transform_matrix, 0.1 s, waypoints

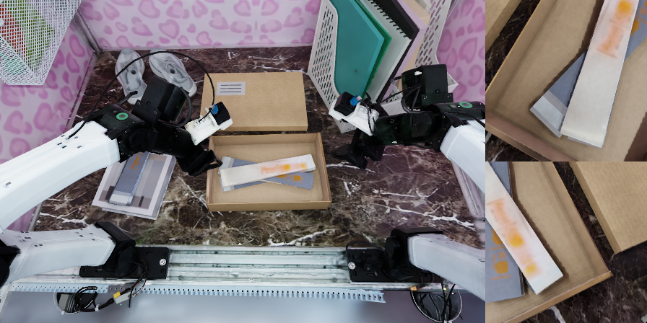R 250 -190 163, 37 60 -71, 91 -40 13, 89. L 224 105 143, 28 -50 -82, -87 -49 0, 67. Camera -119 1 713, 49 5 -87, 2 -100 -4
right matrix: 0.203 0.909 0.365 0.250 0.697 -0.396 0.598 -0.190 0.688 0.133 -0.714 0.163; gripper: 0.089
left matrix: 0.407 -0.870 0.279 0.224 -0.714 -0.494 -0.497 0.105 0.570 0.003 -0.822 0.143; gripper: 0.067

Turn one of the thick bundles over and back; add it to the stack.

right matrix: 0.202 0.911 0.361 0.250 0.699 -0.392 0.598 -0.191 0.686 0.132 -0.716 0.163
left matrix: 0.282 -0.936 0.209 0.227 -0.750 -0.351 -0.561 0.063 0.599 0.002 -0.801 0.155; gripper: 0.068
